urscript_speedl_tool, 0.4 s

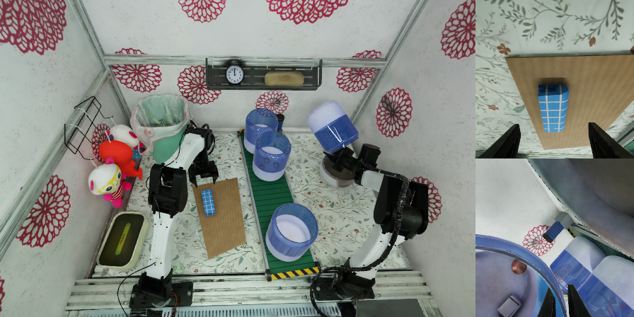R 413 738 632, -46 36 81, -46 69 -56, 11. L -118 804 506, 6 98 -20, 97 -1 22, 69. Camera 888, 2 78 62, 100 -2 0

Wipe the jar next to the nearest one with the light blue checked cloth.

speedl(in_tool([0.000, -0.001, 0.000, 0.00, 0.00, 0.00]), a=5) # right
rq_move(255) # right
speedl(in_tool([0.000, 0.000, 0.000, 0.00, 0.00, 0.00]), a=5) # left
rq_move(62) # left
